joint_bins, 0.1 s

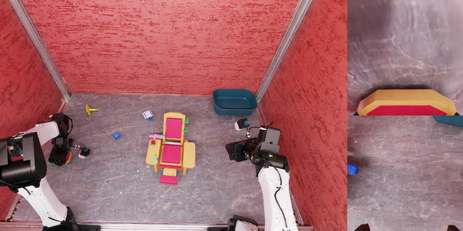R joints -14 60 51 -40 -21 -22, 295 -316 186, 68 19 -71, 27 -96 0, 65. L joints 16 108 68 -47 -19 104, 312 446 20, -4 32 -95, -100 -4 2, 69. Camera -117 -55 872, 63 -1 -78, 1 -100 2

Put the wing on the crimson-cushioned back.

128 128 128 128 128 128 191 123 121 130 122 133 125 167
